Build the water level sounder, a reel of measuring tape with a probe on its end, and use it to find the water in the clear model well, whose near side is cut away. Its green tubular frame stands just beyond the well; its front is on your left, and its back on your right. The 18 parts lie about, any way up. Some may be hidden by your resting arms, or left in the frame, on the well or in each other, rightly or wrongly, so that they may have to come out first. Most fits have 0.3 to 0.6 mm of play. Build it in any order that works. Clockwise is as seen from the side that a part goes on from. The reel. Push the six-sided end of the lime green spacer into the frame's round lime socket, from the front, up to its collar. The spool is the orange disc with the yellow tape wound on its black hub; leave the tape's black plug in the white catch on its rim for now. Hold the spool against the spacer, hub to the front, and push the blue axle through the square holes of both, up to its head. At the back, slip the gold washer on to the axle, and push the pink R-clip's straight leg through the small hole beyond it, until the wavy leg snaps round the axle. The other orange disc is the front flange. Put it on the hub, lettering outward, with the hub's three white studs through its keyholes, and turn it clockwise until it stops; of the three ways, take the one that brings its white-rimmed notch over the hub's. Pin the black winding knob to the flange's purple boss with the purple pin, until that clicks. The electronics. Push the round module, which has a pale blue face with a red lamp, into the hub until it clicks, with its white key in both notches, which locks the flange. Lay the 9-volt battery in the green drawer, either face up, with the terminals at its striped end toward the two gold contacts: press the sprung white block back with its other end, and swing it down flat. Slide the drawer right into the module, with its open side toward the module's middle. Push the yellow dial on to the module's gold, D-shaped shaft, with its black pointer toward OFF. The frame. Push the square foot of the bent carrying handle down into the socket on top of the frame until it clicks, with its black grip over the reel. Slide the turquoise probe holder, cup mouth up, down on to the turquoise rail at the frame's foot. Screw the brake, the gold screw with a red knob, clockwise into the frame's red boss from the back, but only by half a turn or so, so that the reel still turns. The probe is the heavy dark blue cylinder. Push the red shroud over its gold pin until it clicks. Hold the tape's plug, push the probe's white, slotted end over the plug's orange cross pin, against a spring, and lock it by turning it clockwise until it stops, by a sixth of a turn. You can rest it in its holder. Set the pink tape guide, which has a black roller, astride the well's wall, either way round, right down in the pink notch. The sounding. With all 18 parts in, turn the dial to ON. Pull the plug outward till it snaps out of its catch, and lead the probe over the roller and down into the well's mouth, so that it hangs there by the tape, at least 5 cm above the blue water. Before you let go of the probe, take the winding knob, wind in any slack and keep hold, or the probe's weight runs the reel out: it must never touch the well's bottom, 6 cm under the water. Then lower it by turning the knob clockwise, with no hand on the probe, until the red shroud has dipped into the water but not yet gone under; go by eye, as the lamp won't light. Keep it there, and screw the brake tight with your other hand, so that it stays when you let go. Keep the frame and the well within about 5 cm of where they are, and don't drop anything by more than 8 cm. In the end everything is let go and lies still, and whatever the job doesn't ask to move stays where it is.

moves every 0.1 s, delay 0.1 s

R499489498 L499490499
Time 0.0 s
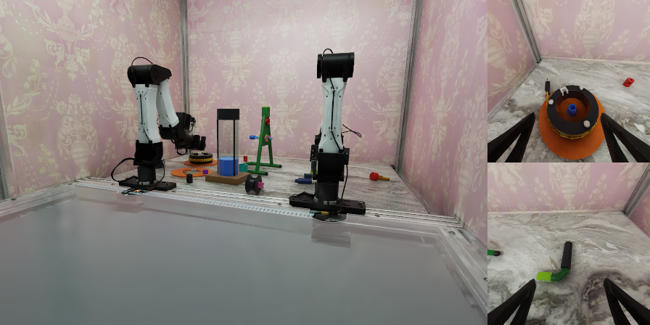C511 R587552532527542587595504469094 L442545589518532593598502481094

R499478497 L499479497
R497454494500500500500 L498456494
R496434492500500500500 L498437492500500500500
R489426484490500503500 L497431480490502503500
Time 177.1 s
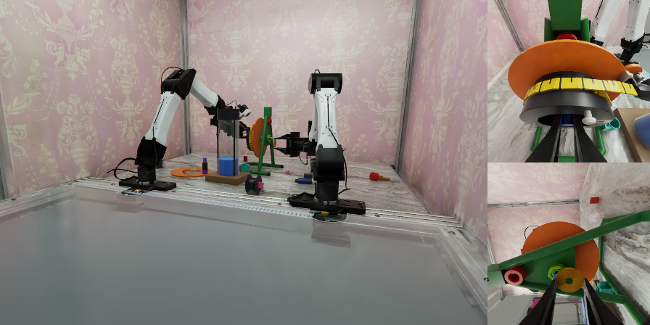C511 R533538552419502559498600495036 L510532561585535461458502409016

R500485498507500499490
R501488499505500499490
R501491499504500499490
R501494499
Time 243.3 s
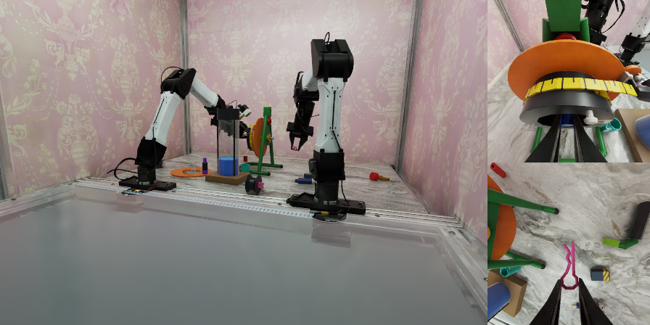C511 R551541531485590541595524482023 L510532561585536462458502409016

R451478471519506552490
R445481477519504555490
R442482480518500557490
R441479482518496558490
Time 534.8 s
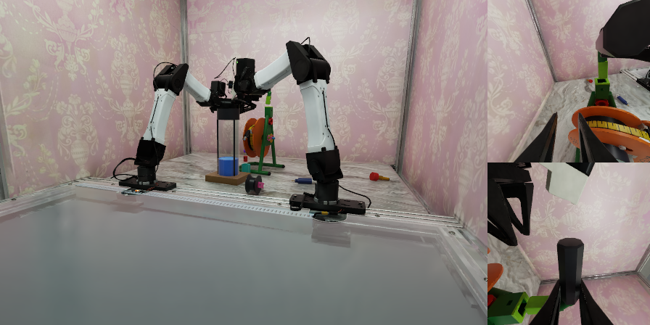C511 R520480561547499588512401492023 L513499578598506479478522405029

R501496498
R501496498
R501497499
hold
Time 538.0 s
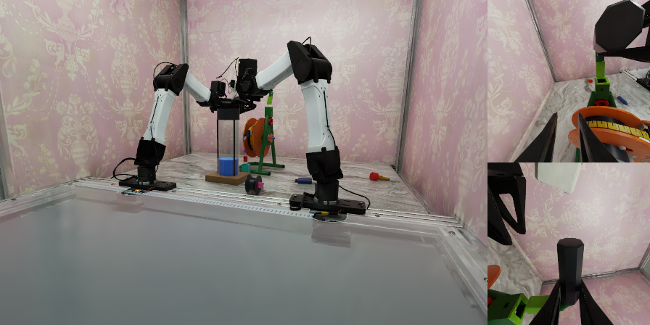C511 R522480561547498588515402490023 L513499578598506479478522405029

R496501500499499500490
R494500499
R494499498
R495498498
R497498499
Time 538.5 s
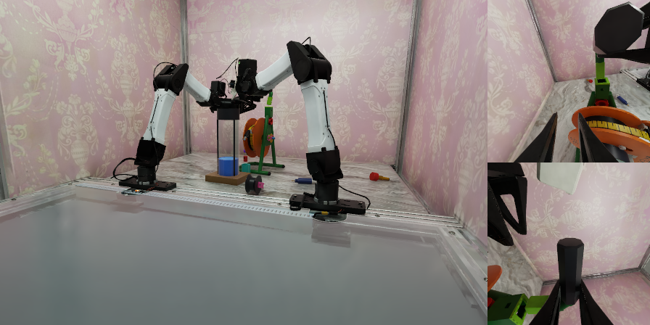C511 R521481561547498588516402489023 L513499578598506479478522405029

R497499499
R497498499
R497498499
R497498499
R498497499
R499496499
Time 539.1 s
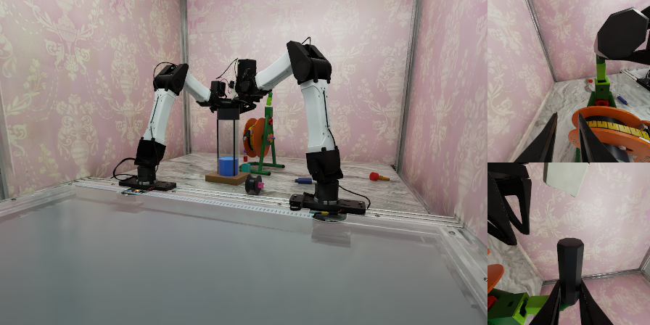C511 R521481561546499589515402491023 L513499578598506479478522405029

R500497500
R501498500
hold
hold
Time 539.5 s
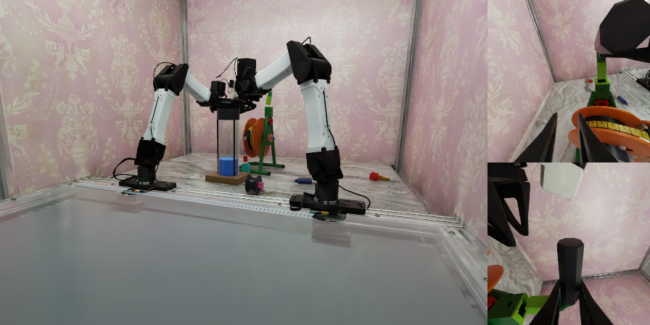C511 R520480561546499589515402491023 L513499578598506479478522405029

hold
R501501500500499500490
R501502500500499499490
R502503500
R502505500500499498490
R502506500
R501508500499499497490
R502508499498499497490
R504507499498499497490
R505507498498499497490
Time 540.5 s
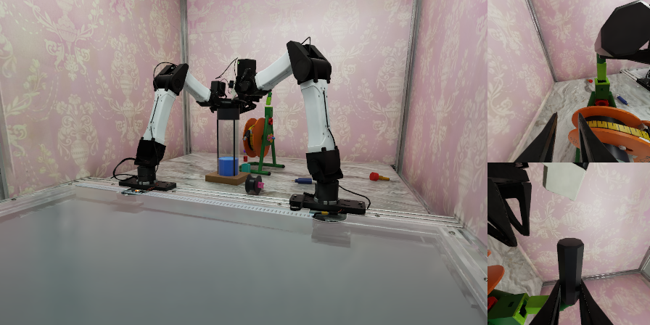C511 R520481561546499589515402491023 L513499578598506479478522405029

R505507497498499497490
R504505497498500497490
R503503498498500496490
R502503498498500495490
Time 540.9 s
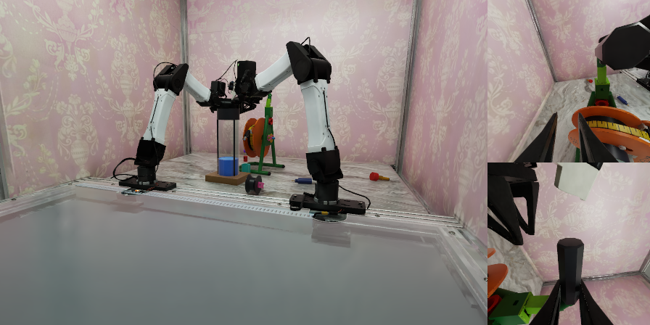C511 R520483561545499589514401492023 L513499578598506479478522405029

R501503499497500494490
R500504499497500493490
R499504499497500493490
R499505500497500493490
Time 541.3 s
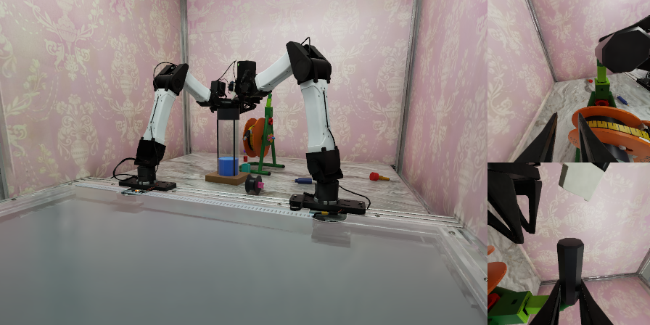C511 R520483561545499589510401494023 L513499578598506479478522405029

R499506501497500494490
R498507501496500494490
R497508502496500493490
R497507502496500493490
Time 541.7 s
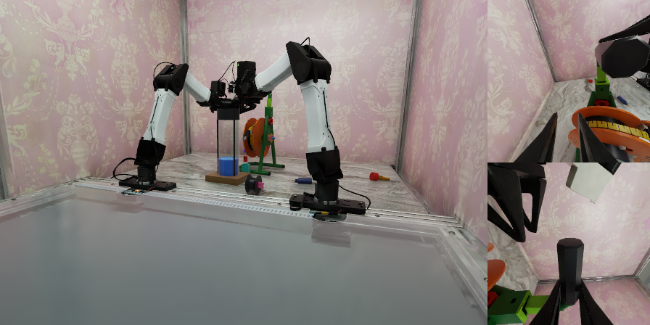C511 R520483562545499589507400496023 L513499578598506479478522405029

R496506502496500493490
R496505502496500493490
R495505502497500493490
R496504502498500495490
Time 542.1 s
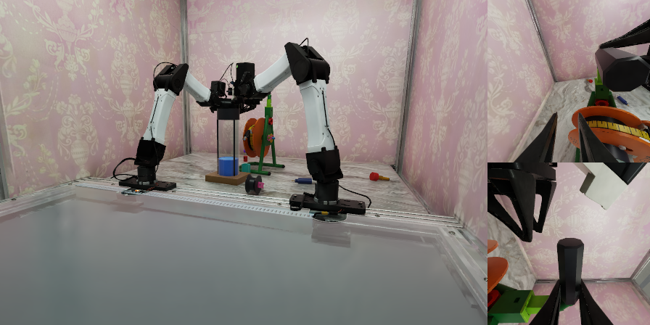C511 R519484562545500589502400499023 L513499578598506479478522405029

R497505502498500496490
R498504501
R498504501
R498505501
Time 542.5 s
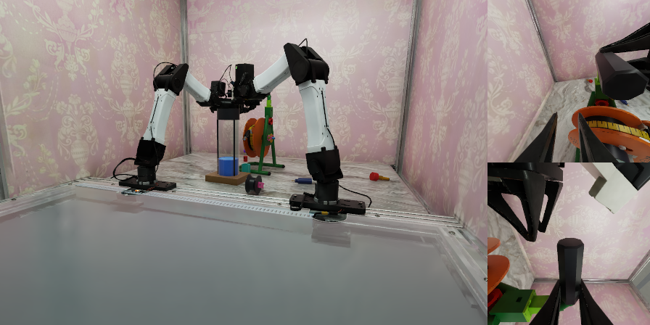C511 R519485562546500589499400501023 L513499578598506479478522405029

R498506501
R497506501
R498505501
R497505501
R497505501
R498505501
R498505501
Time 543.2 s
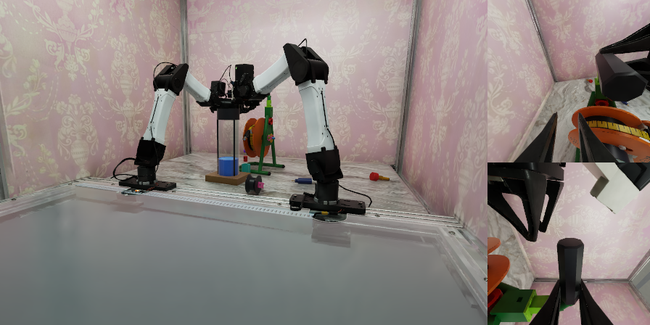C511 R519486562546500589498400501023 L513499578598506479478522405029

R498504501
R498504501
R498504501
R498504501
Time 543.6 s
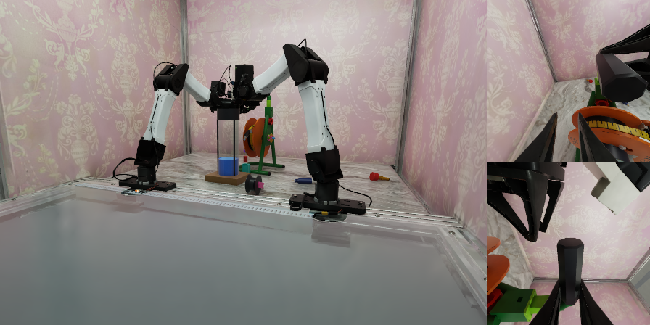C511 R518486562546499589498400500023 L513499578598506479478522405029

R498504501
R498504501
R498503501
R499502501
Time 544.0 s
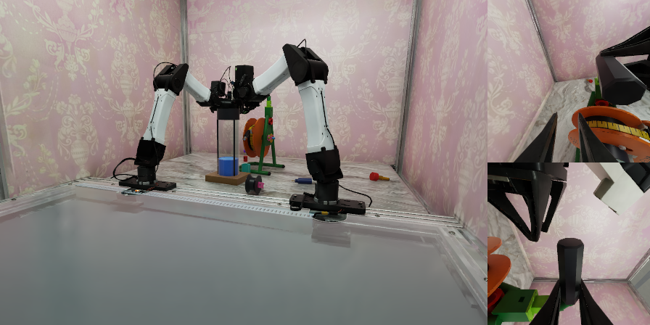C511 R518486562546499589497400501023 L513499578598506479478522405029

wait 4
R499503501
R500507502499498500490
R500507502
R500508502
R499510502498499500490
